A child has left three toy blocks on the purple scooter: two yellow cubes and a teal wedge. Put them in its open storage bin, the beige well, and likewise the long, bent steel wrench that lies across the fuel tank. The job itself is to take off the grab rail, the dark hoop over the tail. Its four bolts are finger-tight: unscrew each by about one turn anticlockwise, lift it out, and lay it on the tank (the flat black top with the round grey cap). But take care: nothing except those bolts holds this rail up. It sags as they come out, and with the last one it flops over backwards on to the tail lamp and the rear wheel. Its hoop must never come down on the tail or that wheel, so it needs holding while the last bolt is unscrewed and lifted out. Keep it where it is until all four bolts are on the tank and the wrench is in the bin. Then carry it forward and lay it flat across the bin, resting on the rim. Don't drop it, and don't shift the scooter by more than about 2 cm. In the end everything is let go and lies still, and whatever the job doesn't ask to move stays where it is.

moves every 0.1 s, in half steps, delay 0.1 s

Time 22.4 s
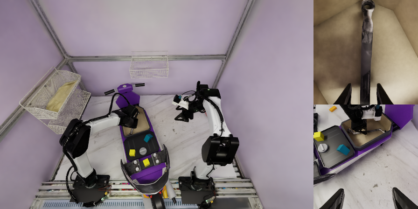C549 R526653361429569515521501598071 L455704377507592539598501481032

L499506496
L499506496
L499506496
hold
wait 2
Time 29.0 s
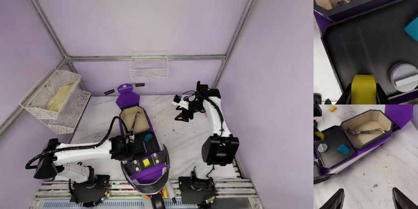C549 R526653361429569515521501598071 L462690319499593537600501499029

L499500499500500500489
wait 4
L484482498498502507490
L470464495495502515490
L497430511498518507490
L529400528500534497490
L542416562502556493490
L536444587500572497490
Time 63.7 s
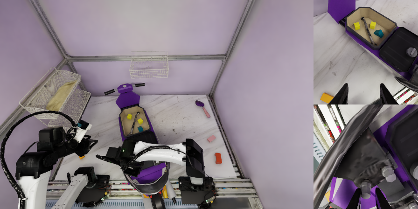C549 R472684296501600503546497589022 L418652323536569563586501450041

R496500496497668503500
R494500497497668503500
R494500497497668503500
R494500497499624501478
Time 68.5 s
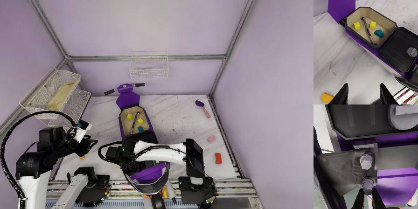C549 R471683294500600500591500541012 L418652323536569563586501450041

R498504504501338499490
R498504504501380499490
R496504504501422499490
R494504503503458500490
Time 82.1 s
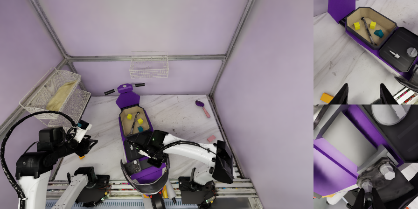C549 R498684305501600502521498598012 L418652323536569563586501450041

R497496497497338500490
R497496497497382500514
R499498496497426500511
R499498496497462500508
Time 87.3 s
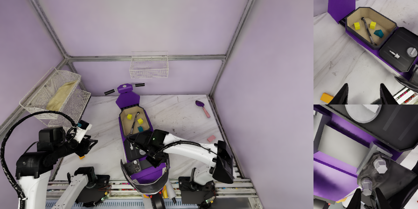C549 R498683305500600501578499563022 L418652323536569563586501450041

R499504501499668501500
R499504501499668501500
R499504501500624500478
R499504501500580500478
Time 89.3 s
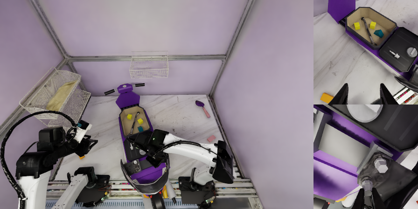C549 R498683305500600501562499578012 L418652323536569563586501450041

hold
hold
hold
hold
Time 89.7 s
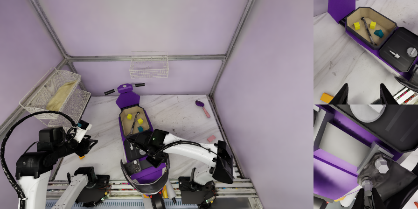C549 R498683305500600501561499579012 L418652323536569563586501450041

R500502500500458500490
R500502500500414497490
R500502500500376497490
R500502500500356497490
R501502499499348499490
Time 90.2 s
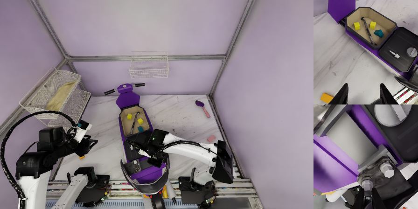C549 R498683305501600501519498598012 L418652323536569563586501450041

R501502499499342499490
R500494497499384499490
R499486496499428499490
R499478496497464500490
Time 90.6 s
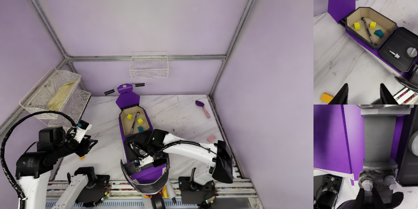C549 R498683305501600502459499591012 L418652323536569563586501450041

R500472497499482501490
R502476496499490501490
R500476494
R504474496
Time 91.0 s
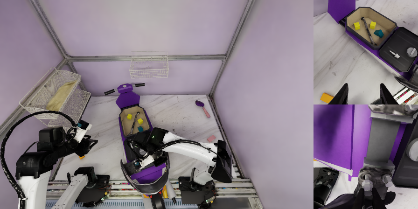C549 R498679305501600502452499588012 L418652323536569563586501450041

R504472496
R504470496
R504478496
R506486497
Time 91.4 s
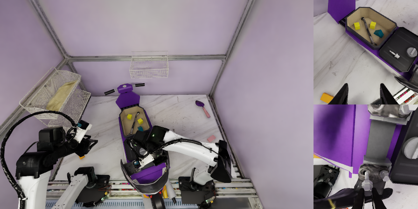C549 R497676305499600502452498588012 L418652323536569563586501450041

R509494495
R507496496
R507494496
R506494497
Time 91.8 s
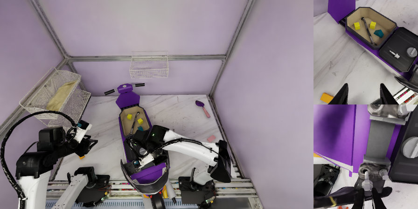C549 R498675305500600502452499588012 L418652323536569563586501450041

R504496496
R503496497
hold
hold
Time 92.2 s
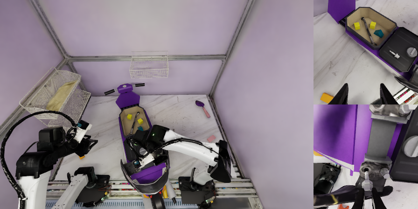C549 R498675305501600501452500588012 L418652323536569563586501450041

hold
hold
R490484507504524513490
R478470515508546520490
R447462540516580543490
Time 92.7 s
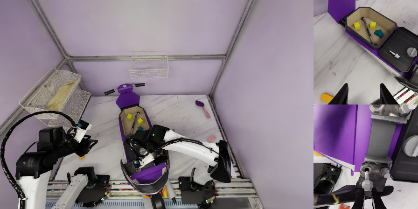C549 R498674305499600501457499590012 L418652323536569563586501450041

R421458562523604561490
R409468581528626573490
R407478597531640579490
R407492602528648581490
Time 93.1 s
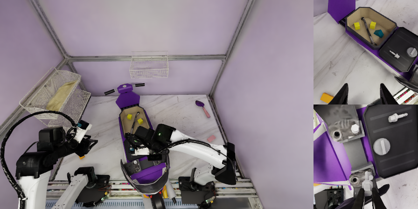C549 R488669312477596518509484598012 L418652323536569563586501450041

R401494608530652587490
R397504601532646589490
R399518596532640586490
R410532583527614569490
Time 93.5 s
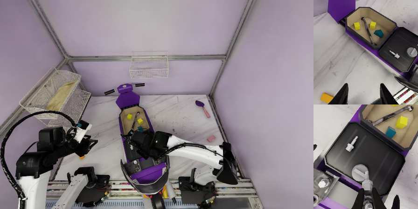C549 R476674323471583548572486568012 L418652323536569563586501450041

R420532567524590557490
R442524549522560543490
R461518537519540534490
R481518526516524523490
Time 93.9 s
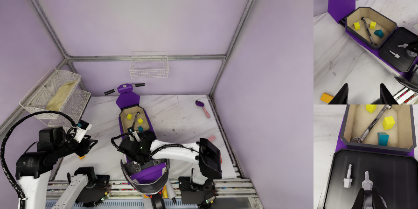C549 R467682330477576561591495540012 L418652323536569563586501450041

R492524518512516513490
R495516515511512509490
R494508514511510509490
R494500514511510509490
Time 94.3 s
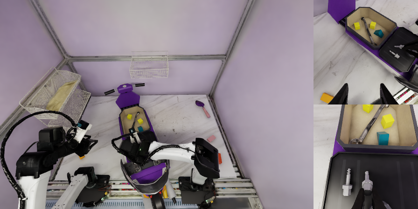C549 R467685330477575562593497537012 L418652323536569563586501450041

R494498514511508509490
R495498513513508507518
R495498513513508507518
R496496510511506506515
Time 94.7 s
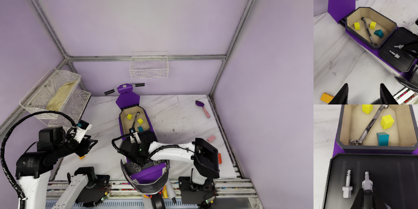C549 R467685331477573564593498535028 L418652323536569563586501450041

R494496508507504504500
R496498504
hold
hold
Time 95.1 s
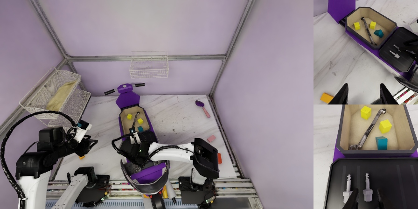C549 R467685332477570567594499533029 L418652323536569563586501450041

hold
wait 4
R520496484489512494500
R538488470478522491500
R537470454468536495500
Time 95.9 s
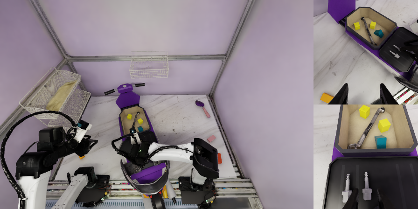C549 R468685331481573566595497530029 L418652323536569563586501450041

R527452447460546502500
R524462430446560504500
R532480417435572504500
R529492397416588505500
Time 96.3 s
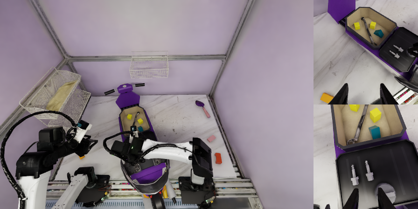C549 R467677324490584554600508506029 L418652323536569563586501450041

R524494383405600508500
R511504387406600512500
R508516398412594512500
R522528424435568501500
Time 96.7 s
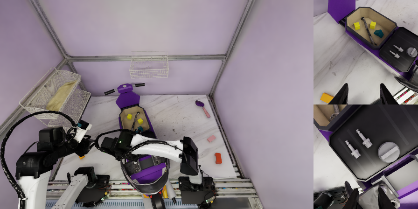C549 R464677310497598520591511460029 L418652323536569563586501450041

R528528454455546496500
R526520472472526494500
R524512482482514492500
R514496489487508498500
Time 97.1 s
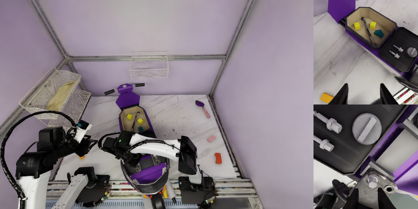C549 R466682305500600505582503443029 L418652323536569563586501450041

R513494493490506498500
R514494495492504497500
R514494495492504497500
R513494496492502497500
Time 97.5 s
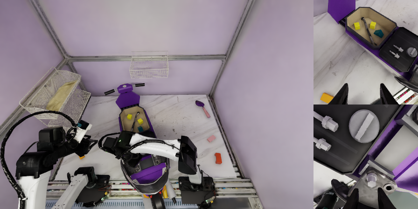C549 R466682305499600503581502442029 L418652323536569563586501450041

R513494496494502497500
R510494496
R506494497
R503494500
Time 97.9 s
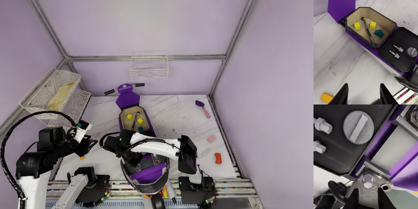C549 R468682304501600500581499441029 L418652323536569563586501450041

R500494500
R499494501
R499494501
R499494501
R499496501
R499496501
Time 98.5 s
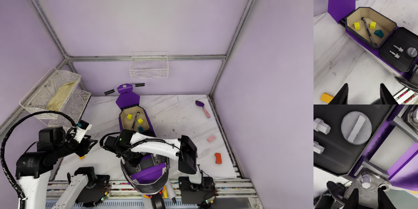C549 R468681304501600500581499441029 L418652323536569563586501450041

hold
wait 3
R499508501
R499516501
R499522501
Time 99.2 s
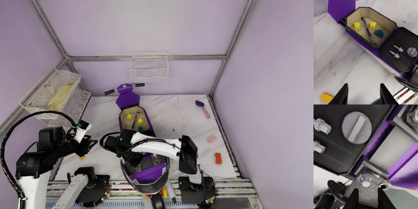C549 R468681304500600500581500441029 L418652323536569563586501450041

R499528501
R499530501
R497524503
R499516501
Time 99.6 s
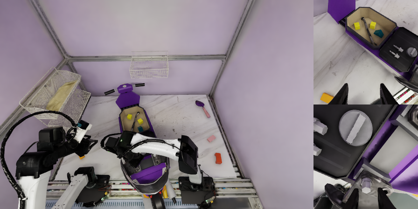C549 R468685304501600500581499441029 L418652323536569563586501450041

R497508503
R499508501
R501508501
R501508501
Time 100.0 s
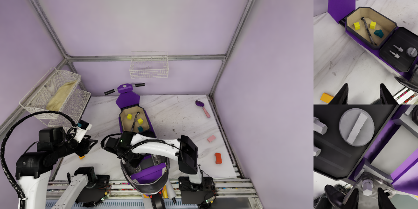C549 R467685304500600500581500441029 L418652323536569563586501450041

R503506500500500500493
R501504501500500500493
hold
hold
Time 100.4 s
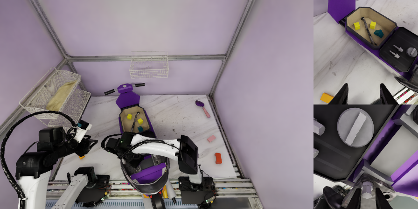C549 R468686304500600500581500441022 L418652323536569563586501450041

hold
hold
R500500500500500500478
R500500500500500500478
R501500499500500500490
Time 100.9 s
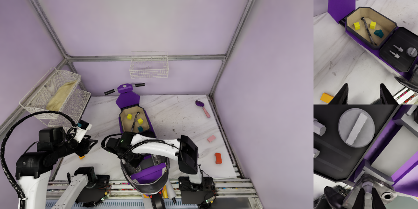C549 R468686304500600500581500441011 L418652323536569563586501450041

R501500499500500500490
R501500499500500500490
R500500500501452499490
R500500500501404499490
R500500500501364499490
R500500500501342499490
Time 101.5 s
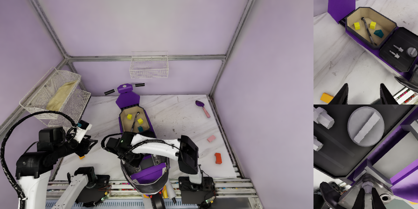C549 R468686304500600500595500468011 L418652323536569563586501450041

R500498500501332499490
R499498501501328499490
R499498501501326499490
R499498501503324500490
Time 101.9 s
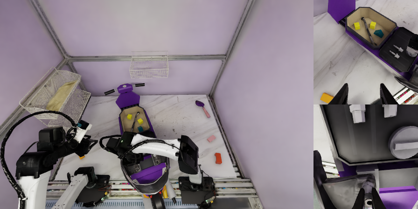C549 R468686304500600500589500545011 L418652323536569563586501450041

R496498501503324500490
R496498501503322500490
R496498501503322500490
R494498500501322501490
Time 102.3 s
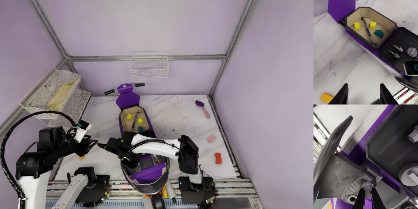C549 R468686304501600500527500596011 L418652323536569563586501450041

R494498500500324500490
R494498500500324500490
R493498498500324500490
R493496498500324500490
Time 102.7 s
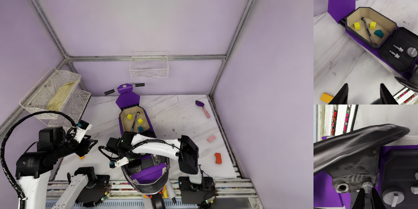C549 R469685304501600501448500585011 L418652323536569563586501450041

R493498498500370500514
R494498497500418500511
R494498497500456500509
R494498497499478501500
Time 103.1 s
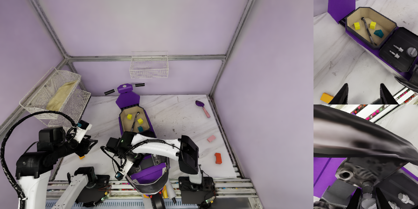C549 R469685304501600501413500549022 L418652323536569563586501450041

R494498497499486501500
R494498497499492501500
R494498497499544501500
R494498497499594501500
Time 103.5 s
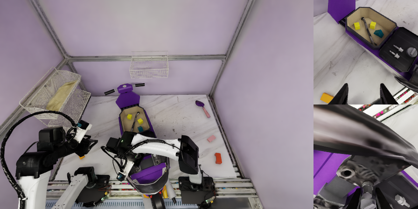C549 R469685304501600502412500547022 L418652323536569563586501450041

R494498497497636503500
R494498497497658503500
R496500496497668503500
R496500496497674503500
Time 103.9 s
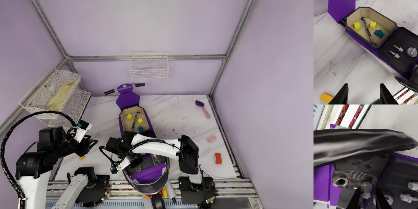C549 R468685305500600502458499591022 L418652323536569563586501450041

R496500496497676503500
R496500496497678503500
R496500496497680503500
R496500496497680503500
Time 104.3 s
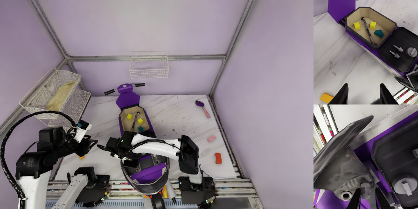C549 R468685305501600502537498593022 L418652323536569563586501450041

R496500496497680503500
R497500497497680503500
R496500498497680503500
R496500496497680503500
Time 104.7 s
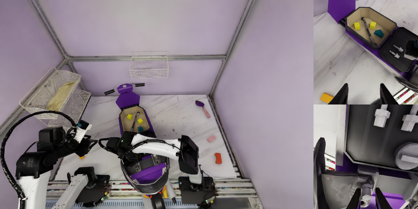C549 R468685305501600502594499535022 L418652323536569563586501450041

R496500496497680503500
R496500496497680503500
R496500496497632503478
R494500497499584501478
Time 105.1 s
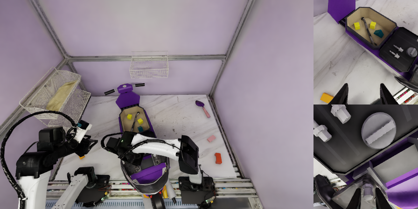C549 R468685305501600501591500458012 L418652323536569563586501450041

R496500498499546501489
R496500498499526501489
R496500498499516501489
R494500497500464500490
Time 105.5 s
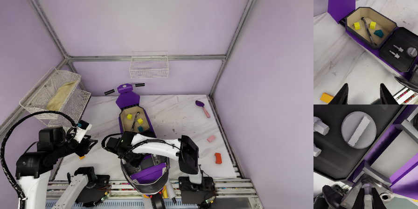C549 R468685305501600501583500444012 L418652323536569563586501450041

R494500497500412500490
R496500498499368499490
R497498500499346499490
R496500498499334499490
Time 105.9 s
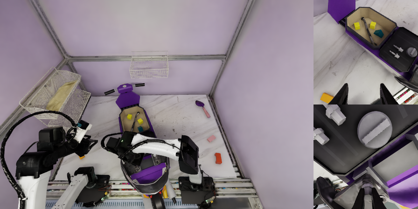C549 R468685305500600501599500486012 L418652323536569563586501450041

R496500498499328499490
R497500497499324499490
R497500497499322499490
R497500497500322497490
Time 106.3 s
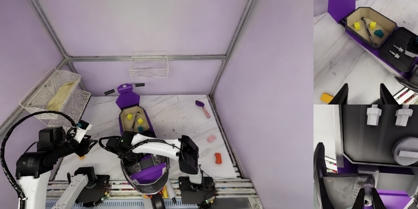C549 R468685304500600501579499561012 L418652323536569563586501450041

R497500497500322497490
R499500499500320497490
R499500499500320497490
R500500500500320497490
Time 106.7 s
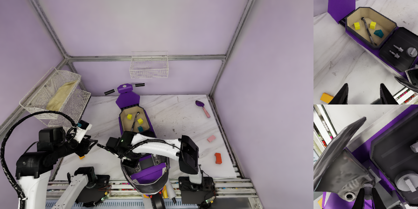C549 R468685304500600501508499600012 L418652323536569563586501450041

R500500500501322499490
R499500501503322497490
R500500500503322497490
R499492501501368499490
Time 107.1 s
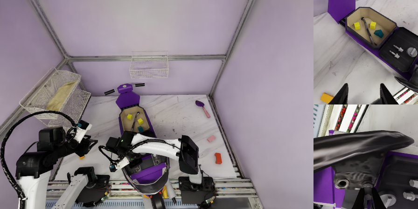C549 R468685304500600500432500574012 L418652323536569563586501450041

R500484503501416499490
R500476503501454499490
R500476503501474499490
R500486503500484497490
